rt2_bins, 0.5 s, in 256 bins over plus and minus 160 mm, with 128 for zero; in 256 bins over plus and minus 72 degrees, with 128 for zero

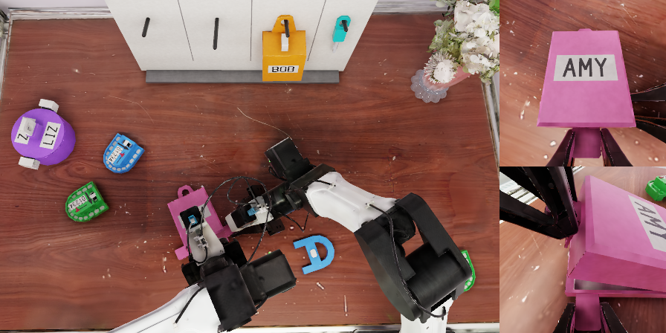R 241 26 16, -38 81 -44, 91 42 0, 22. L 196 70 82, 45 23 -86, 42 -91 -2, 24. Camera 159 2 859, 24 -1 -97, -2 -100 1

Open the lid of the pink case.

0 128 128 128 128 128 128 255 167 144 160 121 143 128 199
